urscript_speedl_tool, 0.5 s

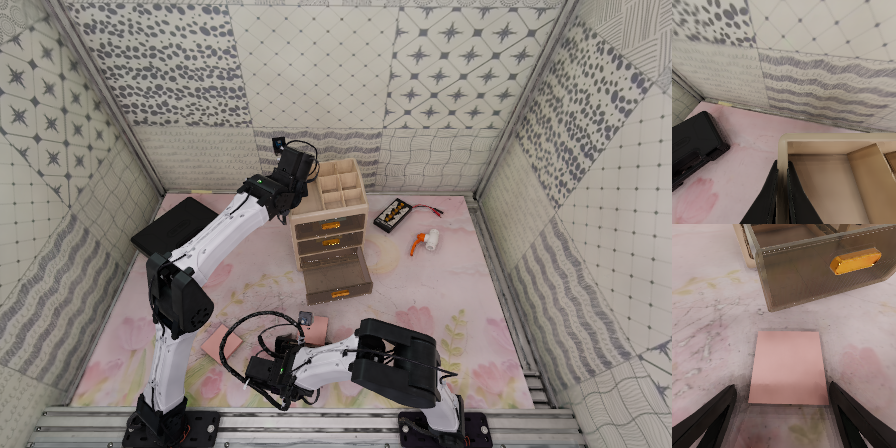R -66 853 309, 9 65 76, 99 1 -13, 93. L -132 600 645, -19 52 83, 98 1 22, 9. Camera 872, 1 77 64, 100 -1 0

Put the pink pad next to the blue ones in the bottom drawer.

speedl(in_tool([0.000, 0.000, 0.000, 0.00, 0.00, 0.00]), a=5) # right
rq_move(1) # right
speedl(in_tool([0.000, 0.000, 0.000, 0.00, 0.00, 0.00]), a=5) # left
rq_move(245) # left
